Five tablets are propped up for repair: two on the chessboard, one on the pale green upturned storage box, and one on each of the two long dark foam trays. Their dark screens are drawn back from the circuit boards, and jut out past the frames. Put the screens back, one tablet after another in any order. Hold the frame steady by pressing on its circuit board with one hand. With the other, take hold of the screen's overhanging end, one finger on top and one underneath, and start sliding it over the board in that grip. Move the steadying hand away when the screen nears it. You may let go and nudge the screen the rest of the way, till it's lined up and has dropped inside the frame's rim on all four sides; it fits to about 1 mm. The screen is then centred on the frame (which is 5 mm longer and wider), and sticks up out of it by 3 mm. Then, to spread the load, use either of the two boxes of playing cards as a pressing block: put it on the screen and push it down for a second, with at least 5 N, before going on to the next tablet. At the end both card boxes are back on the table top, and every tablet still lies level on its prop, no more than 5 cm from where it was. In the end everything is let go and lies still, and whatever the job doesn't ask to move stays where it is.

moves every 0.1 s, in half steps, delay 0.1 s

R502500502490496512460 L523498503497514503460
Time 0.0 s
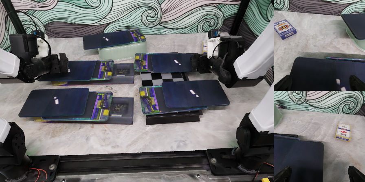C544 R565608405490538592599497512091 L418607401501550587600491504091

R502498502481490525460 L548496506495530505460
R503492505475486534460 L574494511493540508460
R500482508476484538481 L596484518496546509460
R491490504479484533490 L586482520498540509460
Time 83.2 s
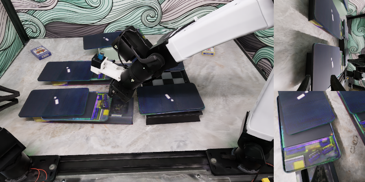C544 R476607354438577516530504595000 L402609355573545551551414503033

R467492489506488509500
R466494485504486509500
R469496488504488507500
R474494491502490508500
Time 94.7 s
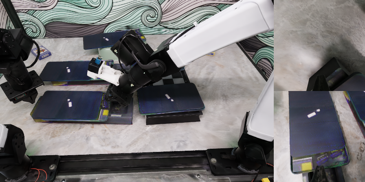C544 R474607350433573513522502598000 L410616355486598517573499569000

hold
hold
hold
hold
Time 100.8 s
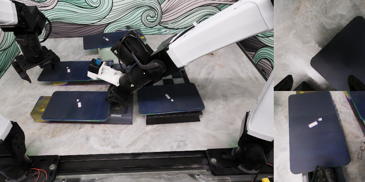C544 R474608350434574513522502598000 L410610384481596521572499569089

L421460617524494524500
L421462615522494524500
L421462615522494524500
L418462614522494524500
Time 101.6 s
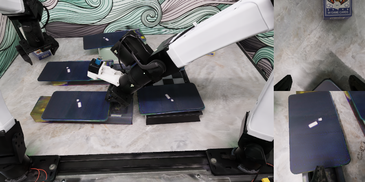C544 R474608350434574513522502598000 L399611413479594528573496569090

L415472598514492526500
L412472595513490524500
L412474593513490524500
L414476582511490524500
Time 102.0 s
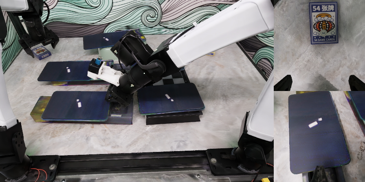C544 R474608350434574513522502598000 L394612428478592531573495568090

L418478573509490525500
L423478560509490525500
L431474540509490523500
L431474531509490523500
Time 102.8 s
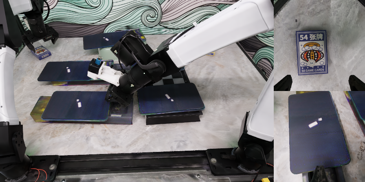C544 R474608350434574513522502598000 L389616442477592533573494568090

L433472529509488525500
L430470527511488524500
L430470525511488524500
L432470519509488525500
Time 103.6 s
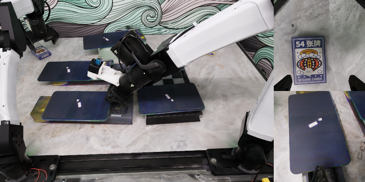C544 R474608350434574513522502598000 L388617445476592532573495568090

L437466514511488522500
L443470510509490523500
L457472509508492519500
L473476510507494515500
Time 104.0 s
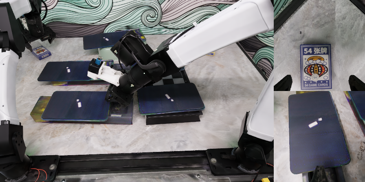C544 R474608350434574513522502598000 L382616446471590533571497570090

L487484507504496509500
L495488503503498505500
L498492502
hold
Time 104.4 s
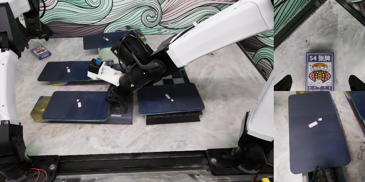C544 R474608350434574513522502598000 L379613447465587535570499572090

L503502497
L503502497
L503502497
L503502497
L503502497
L503502497
L503502497
hold
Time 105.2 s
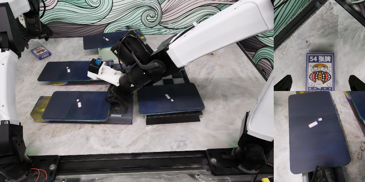C544 R474608350434574513522502598000 L379613447465587535570499572090

hold
L502496500
L500496500
L500496500
L500494502
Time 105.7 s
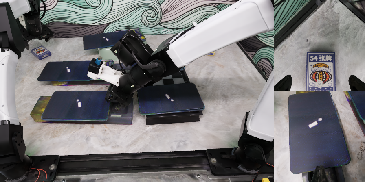C544 R474608350434574513522502598000 L379614446465587534570500572090

L502492502
L502492502
L500510500
L500524500500500498500
L500532500
L501520506
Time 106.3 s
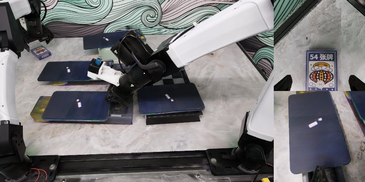C544 R474608350434574513522502598000 L380617446466588533570500572090

L501522506502500498500
L499520504
L499520504
L500526502498498498500
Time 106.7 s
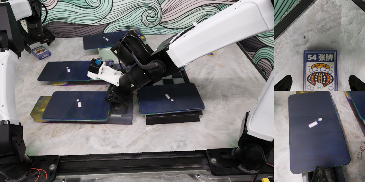C544 R474608350434574513522502598000 L380619446467588534570499571090

L500524502
L499524504
L499528504
L498528502
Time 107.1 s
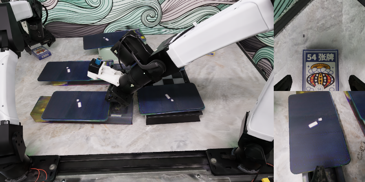C544 R474608350434574513522502598000 L380620446467588533570499571090

L498528502
L500530500
L500530498
L500530498
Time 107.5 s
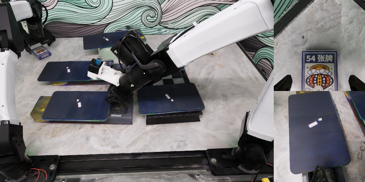C544 R474608350434574513522502598000 L380620446467588534570499571090

L500530498
L500530498
L499528496
L499524496
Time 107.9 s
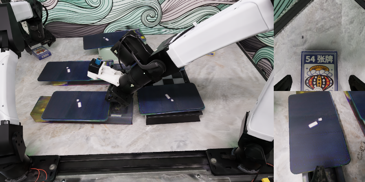C544 R474608350434574513522502598000 L380622446467588534570499572090

L500512498
hold
hold
hold
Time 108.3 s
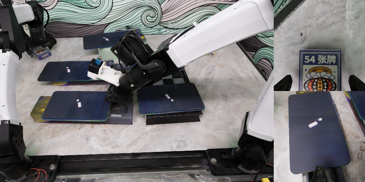C544 R474608350434574513522502598000 L380624446467589532570500572090

hold
R496496529 L498498500500500500460
R492494559 L498498498500500500460
R493494555 L498498498500500500477
R493496555 L500498500500500500490
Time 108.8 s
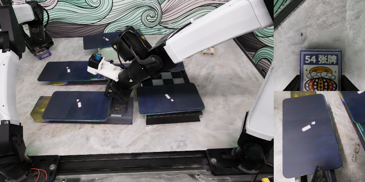C544 R473607357433573515524502597000 L380624446467589532569500572061

R495498552497494497500 L500498500500500500490
R490496568497494497500 L500498500500500500490
R497500554
R498502549497496497500
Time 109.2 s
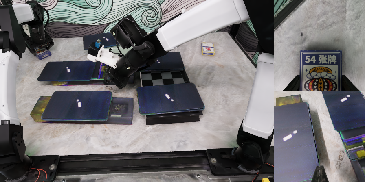C544 R471605369433572516525502597000 L380624446467589532569500572061

R496504548497494497500
R492502565497494497500
R497504552497496497500
R498506549497494495500 L500478500
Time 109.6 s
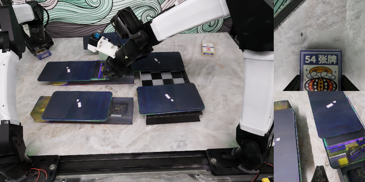C544 R469603380433572517526501597000 L380624446467589532569500572061

R497510550495492495500 L500458500
R490508566495494497500 L500438500
R498512549495496497500 L498438500
R502522545495496495500 L512422487506510501490
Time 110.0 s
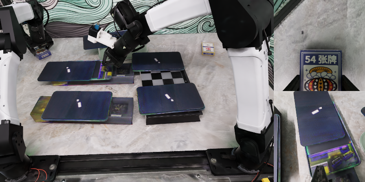C544 R468603392432572517526501597000 L381623445468590529570501572061

R496526546493494495500 L523410473509520502490
R493522534495494495500 L522410477511518504490
R503522516495496495500 L531392471515522503490
R508518490493494495500 L535388474522522506490
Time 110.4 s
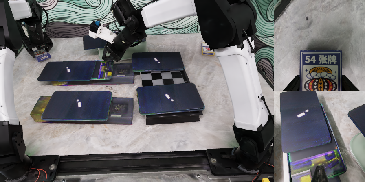C544 R467605401433572517526501597000 L383622438472593525573504568061

R501510485495494497500 L546382466524524505490
R499508486496494499500 L537378490528520506490
R499508488 L541378499532522507490
R500508490 L541388493532524507490
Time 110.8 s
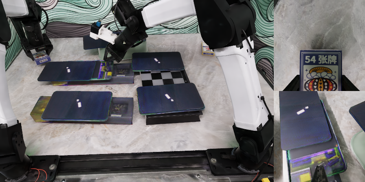C544 R467605401433573516525502597000 L389618427475594525579504561061

R500506492 L549400469528526506490
R501506496 L539408481526520505490
R501506496 L542408485528520504490
R500506498 L544410484529522504490
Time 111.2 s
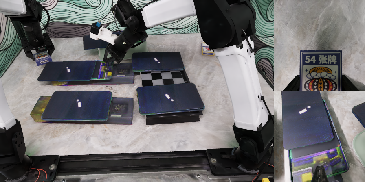C544 R467606400433573514523503597000 L396614419478594528584503554061

R500506498 L554416466528524504490
R502506500 L544420476525522503490
L545422482525522503490
L545426480527522502490
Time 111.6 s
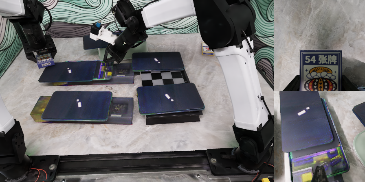C544 R467606400433573514523503597000 L403610410482593531589502546061

L551430462525524503490
L544434474525520503490
L544434478525520503490
L546438476525520503490
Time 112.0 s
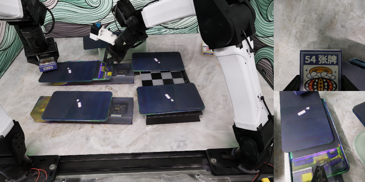C544 R467606400433573514523503597000 L410608401485593533593502537061

L555444459525524501490
L545446474523520501490
L544448474524520499490
L545450474524520499490
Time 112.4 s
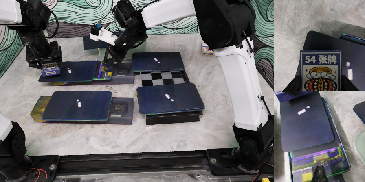C544 R467606400433573513523503597000 L417606392488593536596501528061

L554456456522522499490
L547456469520518500490
L547460469520518498490
L546466466518518498490
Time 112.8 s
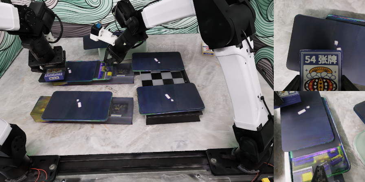C544 R467606400433573513523503597000 L424605384492592538598501519061

L553472450518520498490
L544468466518516498490
L542470466518514498490
L543474464518514496490
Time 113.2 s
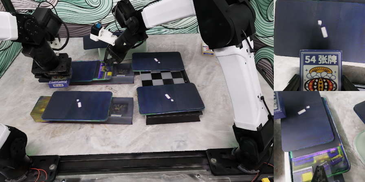C544 R467606400433573513523503597000 L432605375497592539600500507061

L549480451518516496490
L539478463516512497490
L535482464516510497490
L537486463516510499490
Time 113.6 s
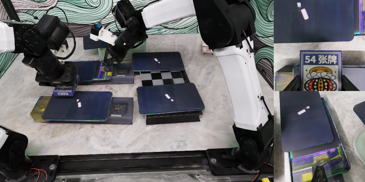C544 R467606400433573514523503597000 L440606365502592540600499497061

L543492454518512498490
L537488465516510497490
L530490477517508494490
L523492485517506494490
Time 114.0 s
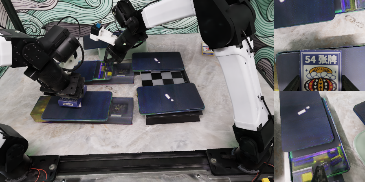C544 R467606400433573514523503597000 L446609356505592539599500486061

L522496487517508494490
L525492493517508492490
L520484508519504492490
L515490511517502492490
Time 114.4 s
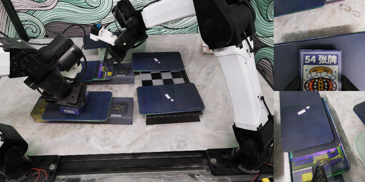C544 R467606400433573514523503597000 L449611351507592539598501481061

L511494514515500493490
L511500514515500493490
L511498514513500493490
L509502512511500494490
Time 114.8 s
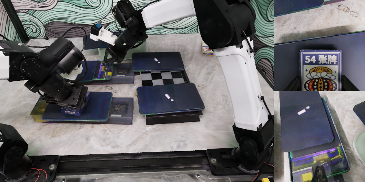C544 R467606400433573514523503597000 L449612351507591541598501481061

L506506509507500496490
L505512505505500497490
L503510505505500497490
L503510503505502497490
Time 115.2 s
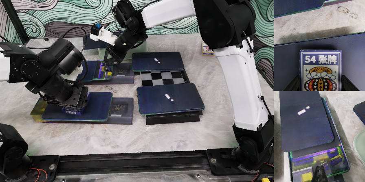C544 R467606400433573514523503597000 L449612352508590542598500481061

L503508503
L503508503
L503508503
L503508503
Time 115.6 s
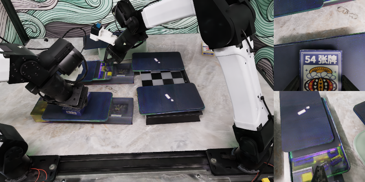C544 R467606400433573514523503597000 L449612352508590543598500481061

L503508503
L505508503
L505508503
L505508503
L503508503
L503508503
L503508503
L497518495500502500490
L493528485495502503490
L487536476489502506490
L483544469486502509490
L481542469486502509490
L481540471488504509490
L481538471488504509490
L481538471488504509490
L481538471488502509490
L481538471488502509490
L481538471488502509490
L481538471488504509490
L481538471488504509490
L481538471488502509490
L481538471488502509490
L481538471488502509490
L481538471488504509490
L491522486495502503490
L500508498502502500490
L500508498
L500510498
L497512497
L499512496
L499512496
L499514496
L499514496
L497514497
L497512497
L499512496
L499514496
L499514496
L499512496
L500504498
L500494498
L500492498
L500492498
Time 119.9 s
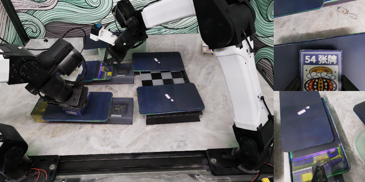C544 R467606400433573514523503597000 L450612352508590543598500481061

L500490498500500500531
L500488498500502500531
L500474500500502500521
L502460500
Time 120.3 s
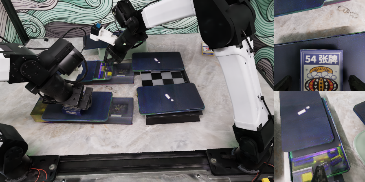C544 R467606400433573514523503597000 L449612351508590542598500481090

L502444500
L501438496
L481448508501500485500
L465460520498498470500
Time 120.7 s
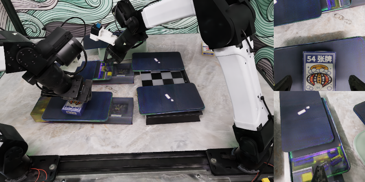C544 R467606400433573514523503597000 L450605353509590543598499481091

L446472536498496462500
L454478541497504458500
L478484531500514463500
L486482538504520460460
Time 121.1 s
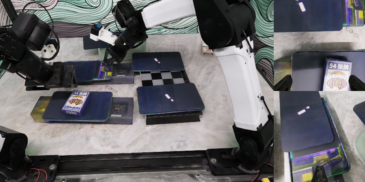C544 R467606400433573514523503597000 L438602359517589542599483496091

L486478548507520458460
L486474550510516461460
L484468557514516460481
L481466562517516457490
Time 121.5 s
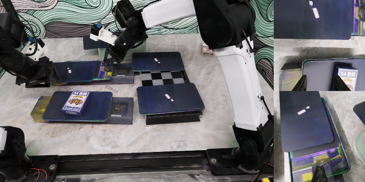C544 R467606400433573514523503597000 L431603365532587539594466499038

L481466555517514464500
L475470557516512462500
L474470559518510459500
L477472552517508464500
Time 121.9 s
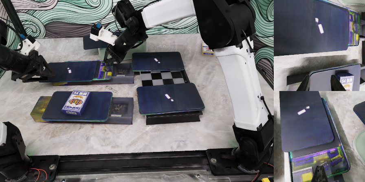C544 R467606400433573514523503597000 L424602374546579540586450500033

L472476551514506462500
L473474553516508460500
L476476550514506462500
L469482548512504461500
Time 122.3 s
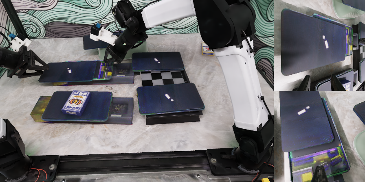C544 R467606400433573514523503597000 L416603383558570542577436501033

L471484547511504457500
L474482542510504461500
L476488538508502461500
L486488528508502463500
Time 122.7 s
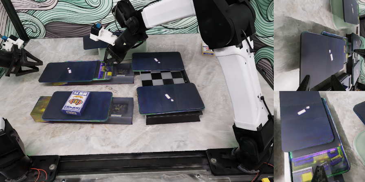C544 R467606400433573514523503597000 L408605391568559544565424502033

L486488528509500465500
L487490523507500468500
L497482515507500474500
L501482512507500476500
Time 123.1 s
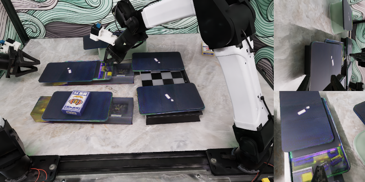C544 R467606400433573514523503597000 L403608396574550545555417502033

L504484507507500474500
L500488508507500474500
L500492508505498474500
L499490506505498476500
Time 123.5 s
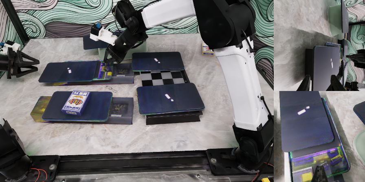C544 R467606400433573514523503597000 L402610398577545545549413502033

L502486508505498476500
L500486508507498476500
L503482503506498480500
L504480501505498485500
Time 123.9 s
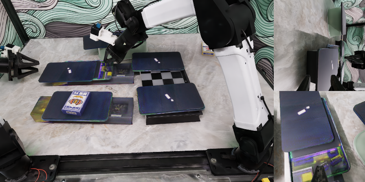C544 R467606400433573514523503597000 L401611399580540546543410503033

L506476501505498487500
L506476501506498489500
L506476501506498489500
L506478501506500489500
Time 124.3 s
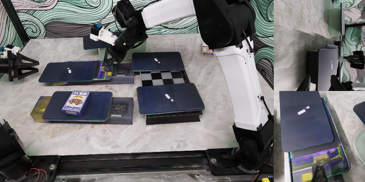C544 R467606400433573514523503597000 L401611399580538546541409503033

L506480499504500491500
L504486499503500495500
L502494498
hold
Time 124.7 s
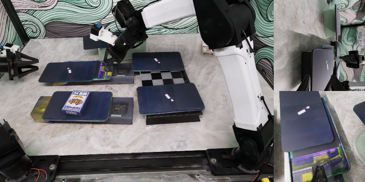C544 R467606400433573514523503597000 L402609399582534547538407501033

hold
hold
hold
R502524500 L501508496500498492500
R504550501 L502514491502498483500
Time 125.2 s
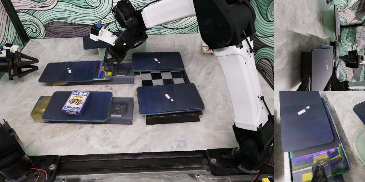C544 R467607400433573514523503597000 L401609399582533547537407501033

R504558501 L503522487503496475500
R501554504 L504530483502496471500
R501538504 L509530486501498477500
R503526503 L512528491501500485500
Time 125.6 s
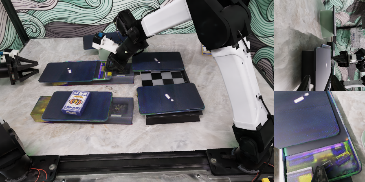C544 R468614399434574513523504597000 L401612398584524549527404500033

R506526499 L526518496501500494500
R509524496 L538512498
R513524495497502495500 L540508497
R515524493494502493500 L538494506
